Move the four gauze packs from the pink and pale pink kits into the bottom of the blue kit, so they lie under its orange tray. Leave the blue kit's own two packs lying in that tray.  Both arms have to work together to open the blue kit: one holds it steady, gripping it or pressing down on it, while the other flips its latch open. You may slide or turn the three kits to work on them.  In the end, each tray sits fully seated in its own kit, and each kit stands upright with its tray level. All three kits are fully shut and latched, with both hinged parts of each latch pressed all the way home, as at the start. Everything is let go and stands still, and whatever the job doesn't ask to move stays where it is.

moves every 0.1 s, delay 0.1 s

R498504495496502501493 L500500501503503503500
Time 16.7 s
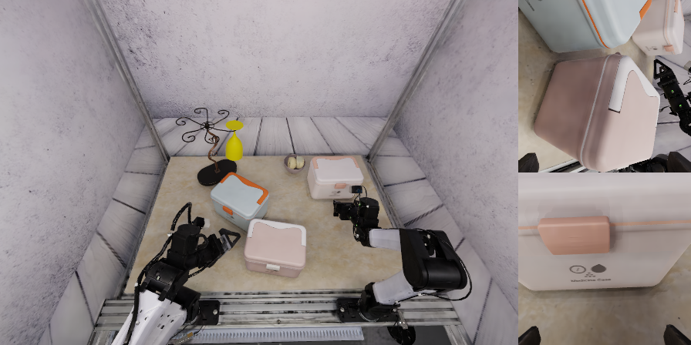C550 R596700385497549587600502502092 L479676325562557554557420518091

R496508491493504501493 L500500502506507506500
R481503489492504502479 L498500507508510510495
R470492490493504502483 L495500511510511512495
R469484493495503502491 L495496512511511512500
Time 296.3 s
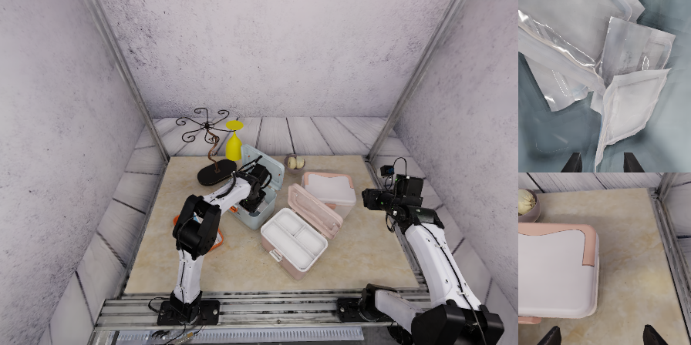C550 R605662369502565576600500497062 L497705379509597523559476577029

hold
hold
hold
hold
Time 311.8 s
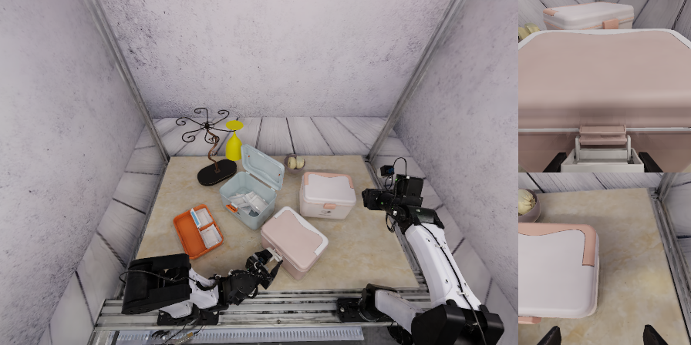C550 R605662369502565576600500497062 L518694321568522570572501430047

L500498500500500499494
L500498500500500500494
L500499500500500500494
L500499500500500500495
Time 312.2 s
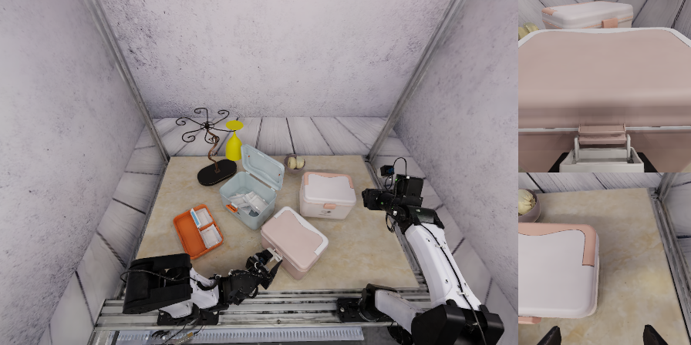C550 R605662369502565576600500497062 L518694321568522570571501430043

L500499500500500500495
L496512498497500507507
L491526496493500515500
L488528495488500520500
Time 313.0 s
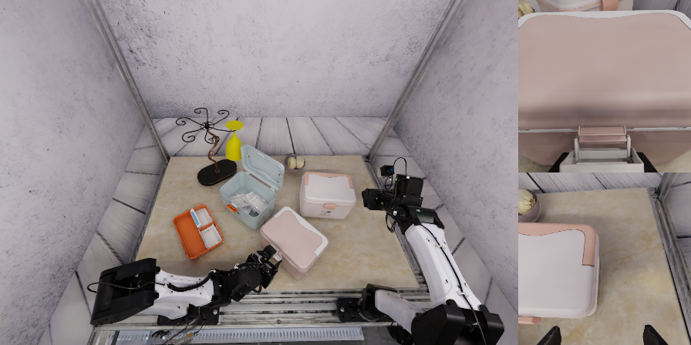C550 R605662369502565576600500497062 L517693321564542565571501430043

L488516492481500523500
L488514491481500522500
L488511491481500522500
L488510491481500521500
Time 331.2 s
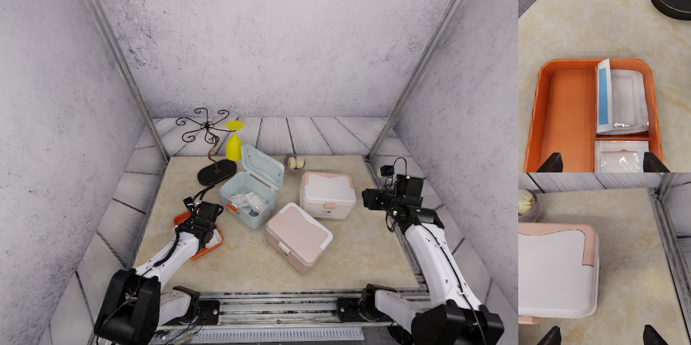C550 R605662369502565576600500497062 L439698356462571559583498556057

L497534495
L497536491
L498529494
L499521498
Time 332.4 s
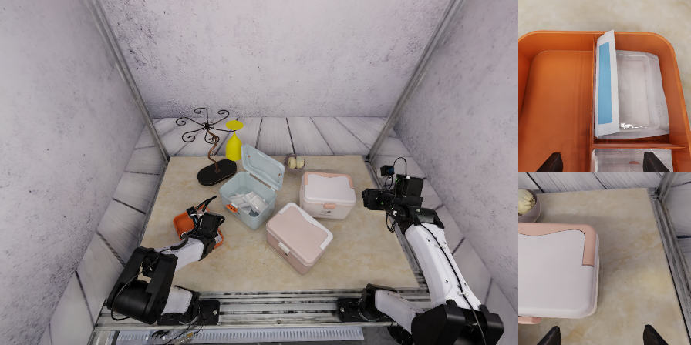C550 R605662369502565576600500497062 L439713355461571559583498556057

L497514489496500501500
L497511490496500501500
L498510491497500501500
L498509491497500501494
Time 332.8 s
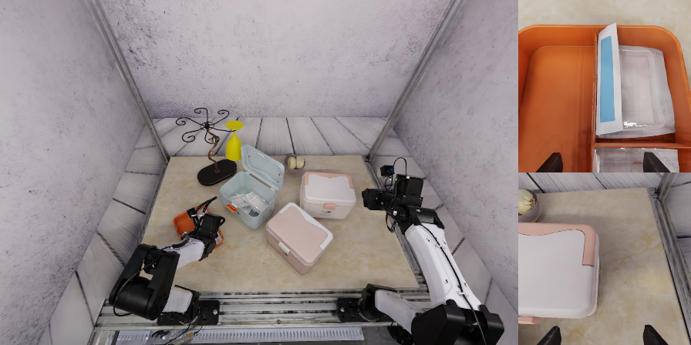C550 R605662369502565576600500497062 L439715354461571558583499556057

L498508491497500501494
L498508491497500501488
L498508491497500501488
L498507493498500500488
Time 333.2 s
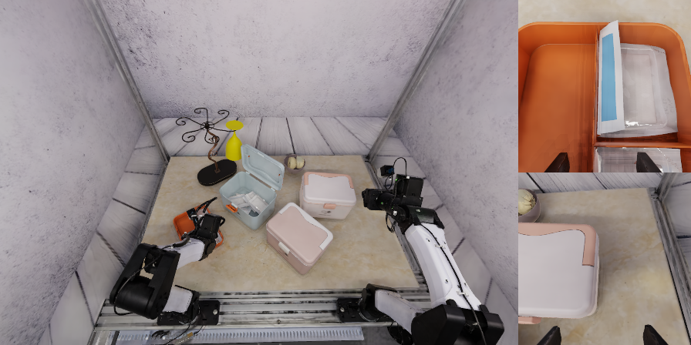C550 R605662369502565576600500497062 L438716353461572557582500557040

L499504495498500500488
L500502498499500500488
L500500500500501500488
L500500500500501500488
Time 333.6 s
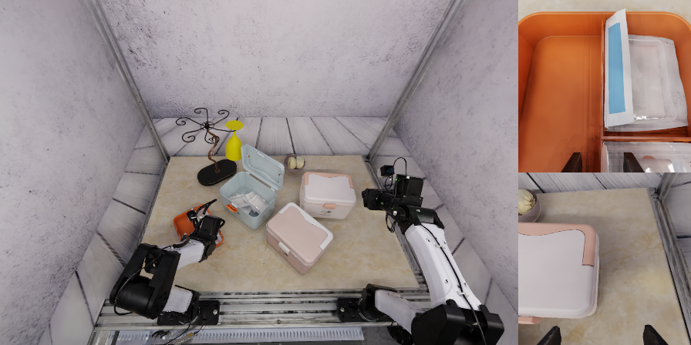C550 R605662369502565576600500497062 L438717352461572557582501557024

L500500500500501500488
L501500500500500500489
L501500500500500500492
L501500500500500500494
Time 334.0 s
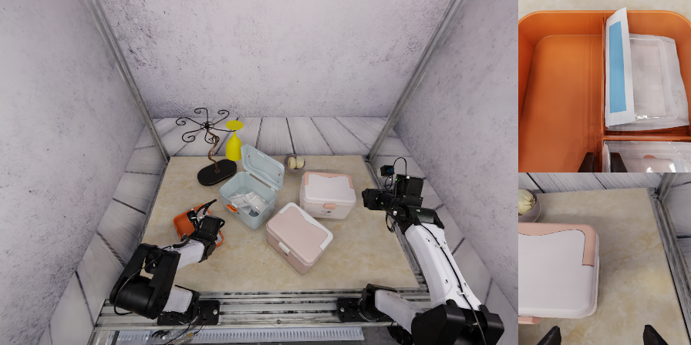C550 R605662369502565576600500497062 L438717352461572557582501557006

L501499500500501500495
L501500500
hold
hold
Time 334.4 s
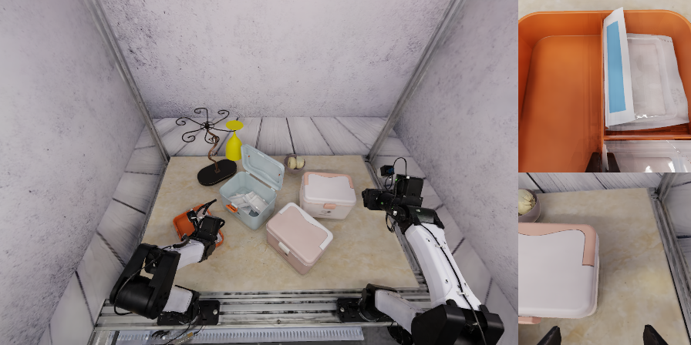C550 R605662369502565576600500497062 L438717352461572557582501557002

hold
L501500500500500500504
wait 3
L497500493496500501500
L495501487492500502500
L495486484491500503500
L495472483490500503500
L497453488492500502500
L499438496496500501500
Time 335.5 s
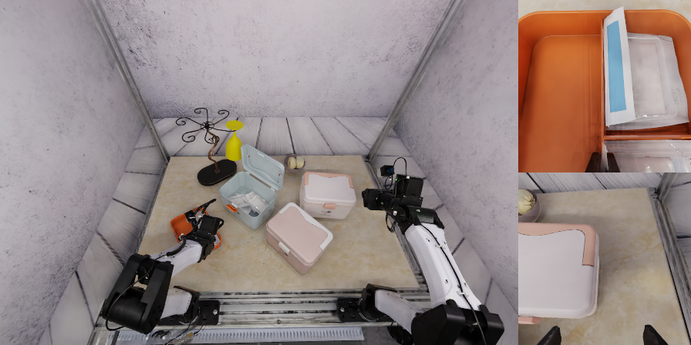C550 R605662369502565576600500497062 L437710348459575552582506557003

L498429499498499500500
L496428497499497500500
L504433500501495500500
L513437505504492500500
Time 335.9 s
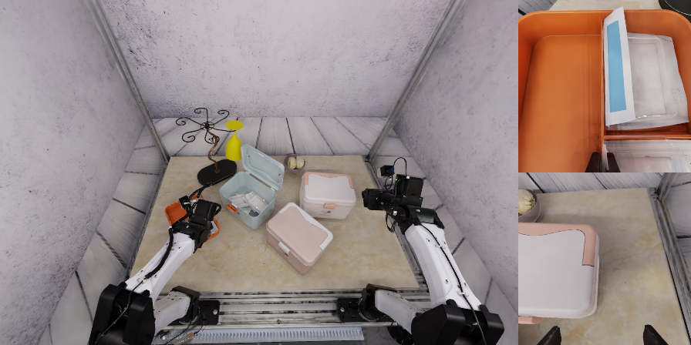C550 R605662369502565576600500497062 L438686351460574554581502558003

L522452509505491500500
L525465512505490500500
L523474513506489501500
L513480509505490501500
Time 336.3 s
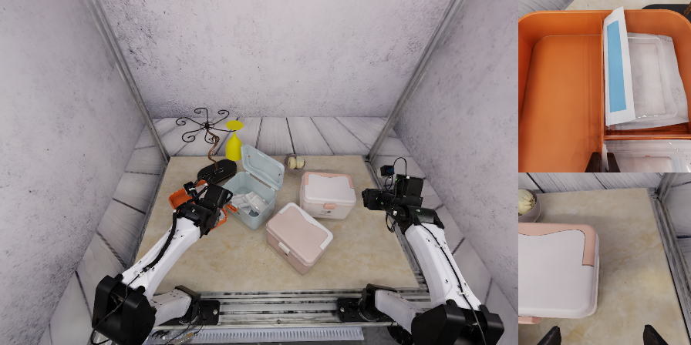C550 R605662369502565576600500497062 L448675356459572556580499560003

L516482513507490500500
L521485517508490500500
L522487519508491501500
L527490520509491501500
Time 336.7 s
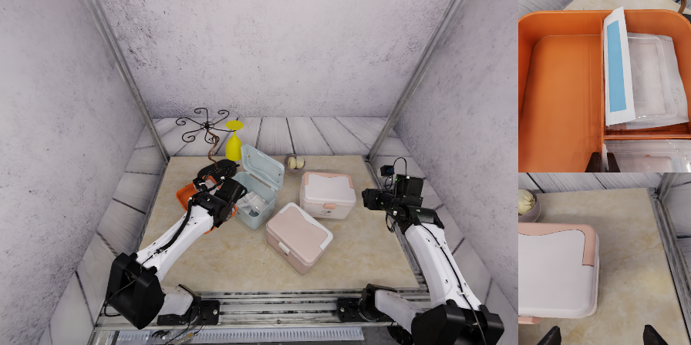C550 R605662369502565576600500497062 L457673361456571556577497564003

L526491521509490501500
L521490519508490501500
L523491520508490501500
L524491519508490501500
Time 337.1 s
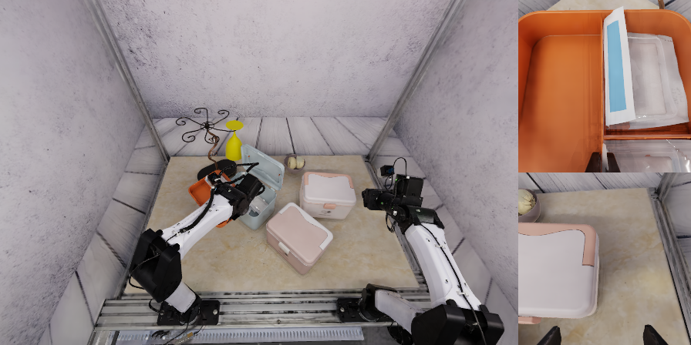C550 R605662369502565576600500497062 L466674368453569556573494568003

L521491517508491502500
L523493518508491502500
L523493519508490503500
L520492517507491503500
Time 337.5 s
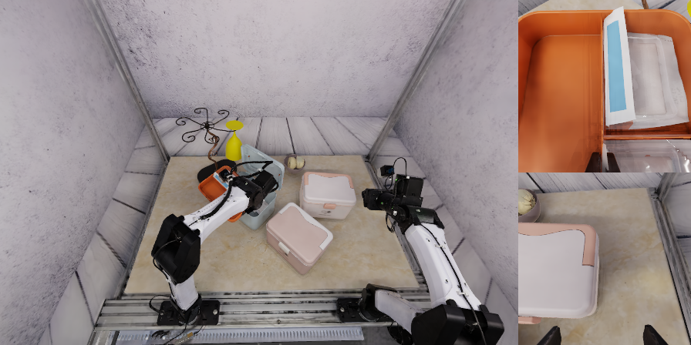C550 R605662369502565576600500497062 L476674374450566556568490573003

L519493515507492503500
L514493511505492504500
L513491511506492504500
L511493510505493504500
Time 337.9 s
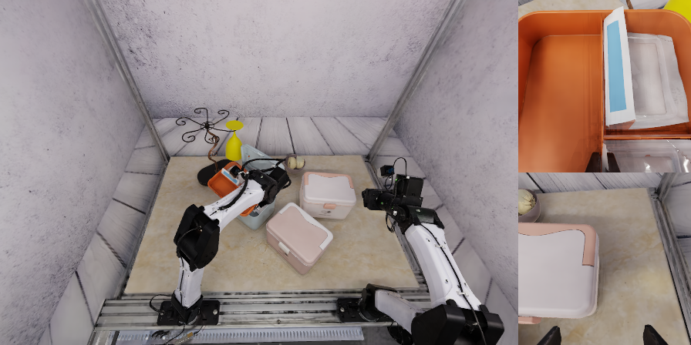C550 R605662369502565576600500497062 L485675381448564556563485576003

L504494504503495505500
L501493503503496505500
L500493503503497505500
L502492505503497505500
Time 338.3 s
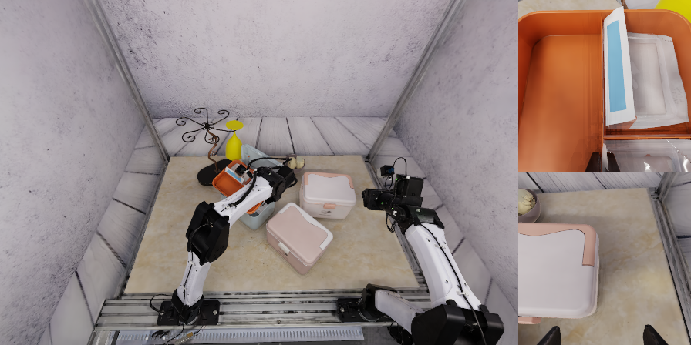C550 R605662369502565576600500497062 L488675382446563556561484578003

L503494505503498505500
L503494505503498505500
L503495504503498505500
L502494504503498504500
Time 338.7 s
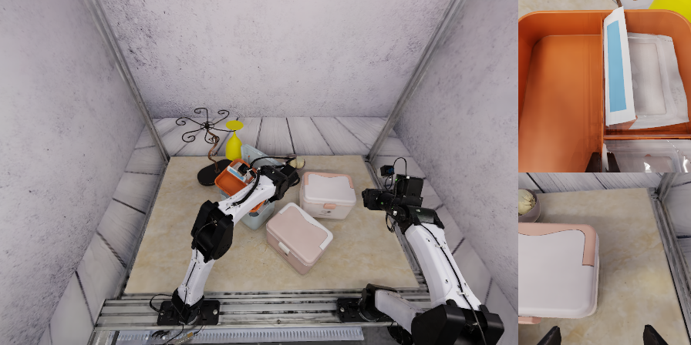C550 R605662369502565576600500497062 L490675384446563556560483578003

L499494502502498504500
L497493500502498505500
L496493500502498505500
L496494500502499505500
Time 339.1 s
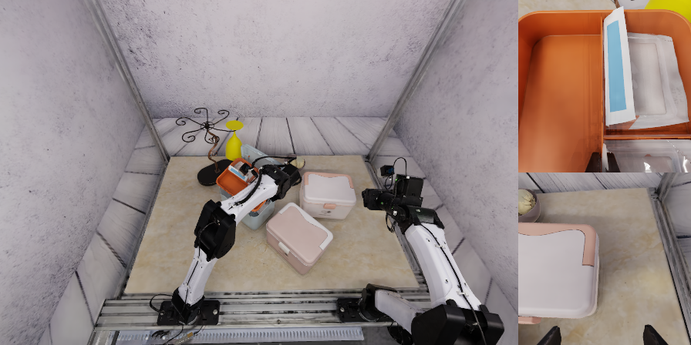C550 R605662369502565576600500497062 L491675385445562556559482578003

L496495500501499505500
L496495500501499505500
L497495500501499504500
L497497500501500503500
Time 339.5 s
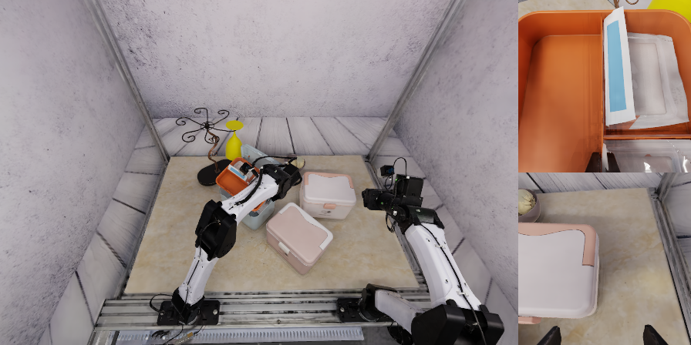C550 R605662369502565576600500497062 L490674385443560556559483579003

L498498499
hold
hold
hold
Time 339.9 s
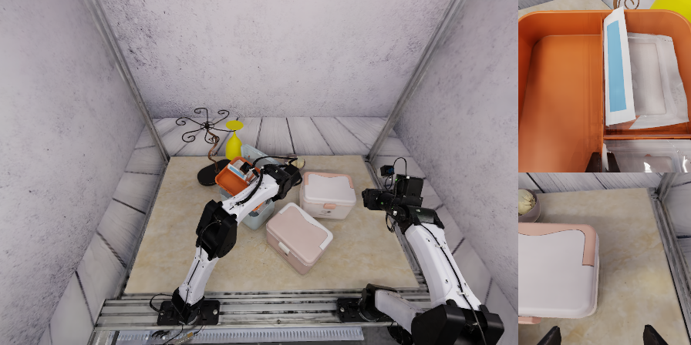C550 R605662369502565576600500497062 L490674385442559556559483579003

L501504500501500500508
L502509502503499500500
L502514502
L502517503502500499500
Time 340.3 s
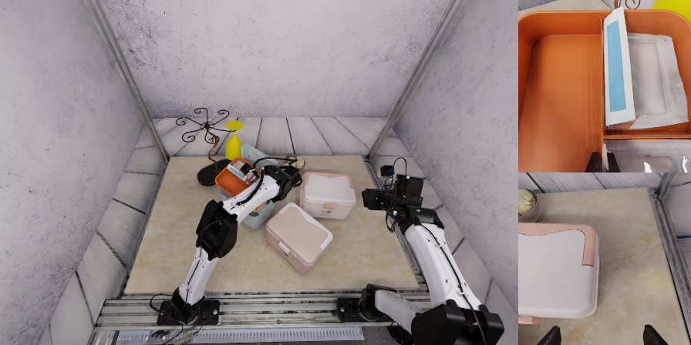C550 R605662369502565576600500497062 L490676385441558557560483579003

L501515503
L501511503501500499500
L501506502
L500504500
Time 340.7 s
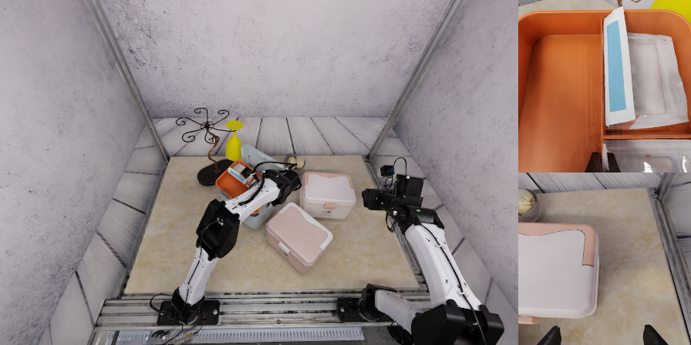C550 R605662369502565576600500497062 L490680385441558557560484579003

L500504495
L500502491501499499500
L501499488
L501496486502499497500
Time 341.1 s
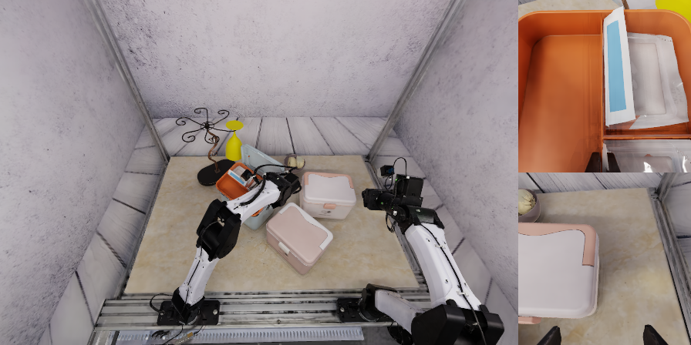C550 R605662369502565576600500497062 L490683383440558556560485579003

L499494486
L498493486500500498500
L498492489
L498493492
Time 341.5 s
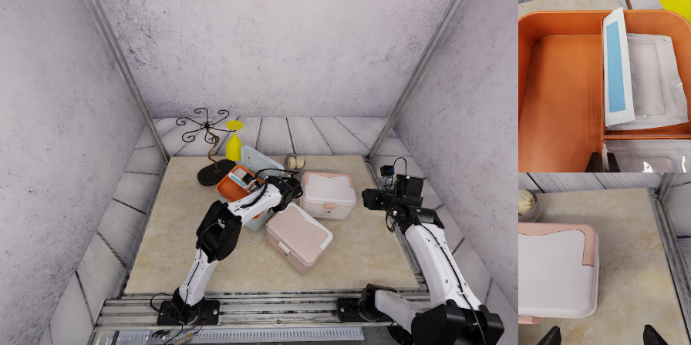C550 R605662369502565576600500497062 L491683380440557557560484578003

L499496494498500497500
L499498494497500497500
L499502495494501496500
L500505496491501495500
L500509497489502494500
L501512498488502493500
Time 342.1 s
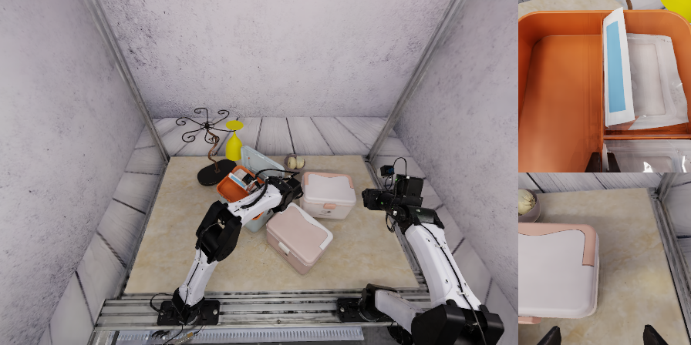C550 R605662369502565576600500497062 L491684380441558556561486578003

L501513500487501492500
L502513502488501492500
L502514503490501492500
L502515504492501494500
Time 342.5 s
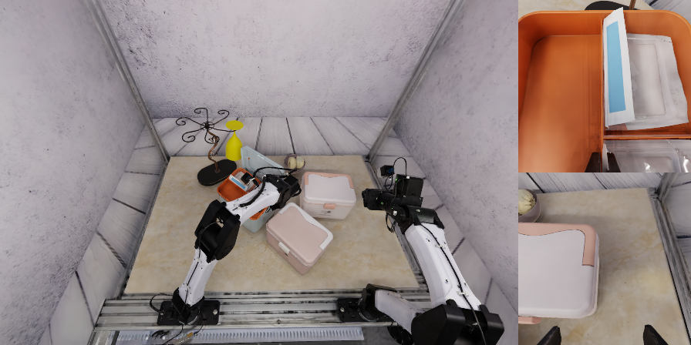C550 R605662369502565576600500497062 L491686380444565552561489579003

L503514503493501495500
L502515502494501495500
L502517502495500496500
L501517502495500496500
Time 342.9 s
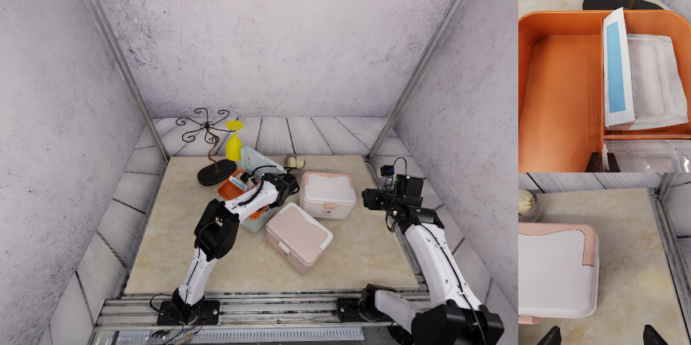C550 R605662369503565576600500497062 L491687381446568550561490579003

L499518501495500497500
L498519500494500497500
L498517500495500498500
L498515500495500497500
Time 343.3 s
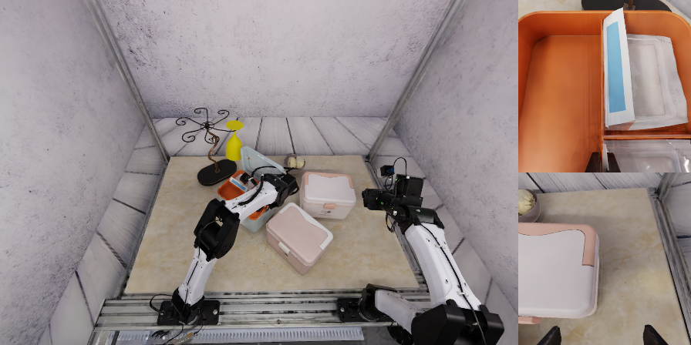C550 R605662369503565576600500497062 L491689381447569550561490579003

L498514500496499497500
L498513500496499497500
L499512500496499497500
L499511500496499497500
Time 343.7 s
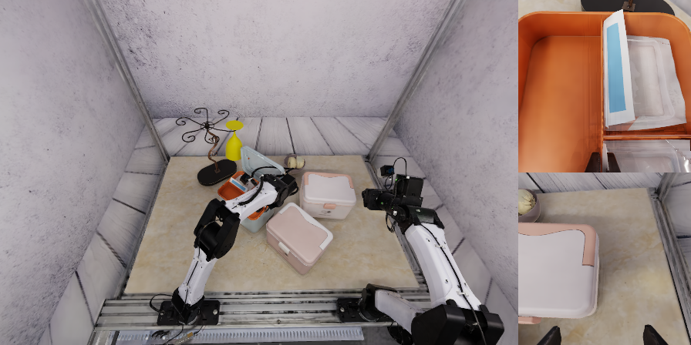C550 R605662369503565576600500497062 L491690381447569549561491578003

L499510500496499498500
L499509500497499498500
L499507500
L499506500
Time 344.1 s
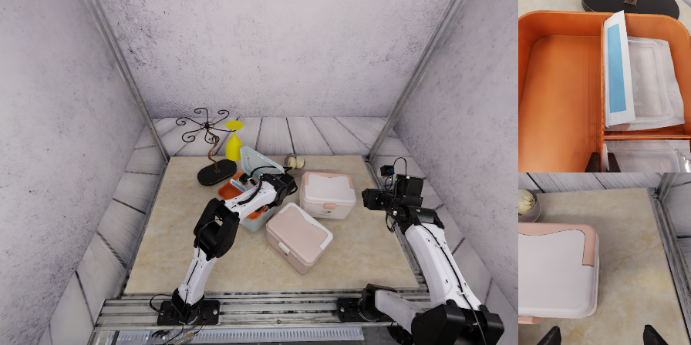C550 R605662369503565576600500497062 L490691381448571548561491579003

L500505499
L500505499
L500505499
L500504499
